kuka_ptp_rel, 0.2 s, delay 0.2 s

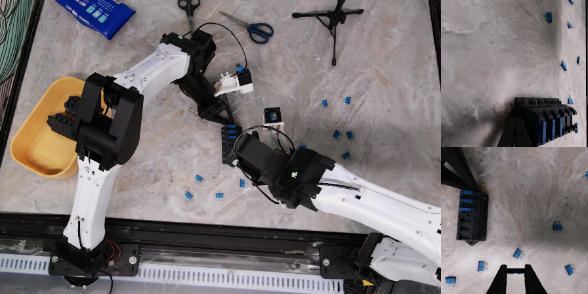R joints 57 82 54 -46 23 49, 214 -92 100, 48 0 -88, 8 -100 4, 17. L joints -27 139 107 -65 46 47, 331 -1 19, -41 -59 -69, -80 -13 58, 0. Camera -2 -5 845, 31 3 -95, 1 -100 -3

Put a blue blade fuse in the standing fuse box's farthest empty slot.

R: PTP_REL {A1 4.81, A2 4.21, A3 -0.50, A4 7.00, A5 8.86, A6 1.48}
R: GRIP(2.5)
